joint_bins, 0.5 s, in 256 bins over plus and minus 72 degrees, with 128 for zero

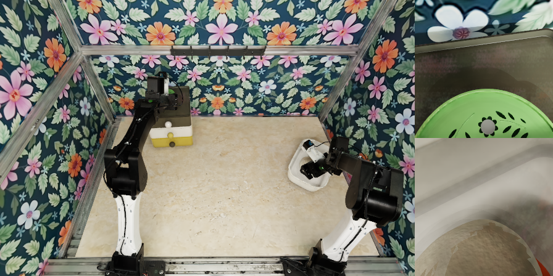R joints -20 106 62 -21 -15 -45, 401 -407 32, 46 9 -88, 44 -89 14, 87. L joints -7 128 125 -30 0 0, 630 231 235, 82 -9 -57, -11 -99 0, 66. Camera -115 62 884, 63 -1 -78, -1 -100 0

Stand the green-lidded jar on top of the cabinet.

128 128 128 128 128 128 255 128 128 127 129 128 128 255
